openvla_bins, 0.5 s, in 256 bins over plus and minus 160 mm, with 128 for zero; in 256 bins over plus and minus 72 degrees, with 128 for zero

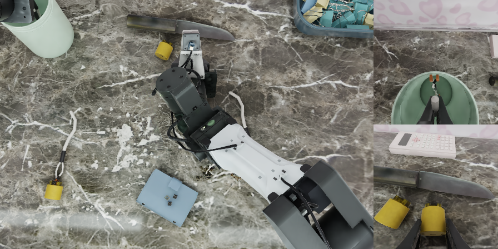R 5 -141 776, -4 -74 67, 100 -2 4, 31. L -297 -233 644, 1 -46 89, 100 4 1, 5. Camera 768, 2 -16 -99

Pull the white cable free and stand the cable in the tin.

129 129 130 128 127 127 121 127 128 129 128 128 128 122
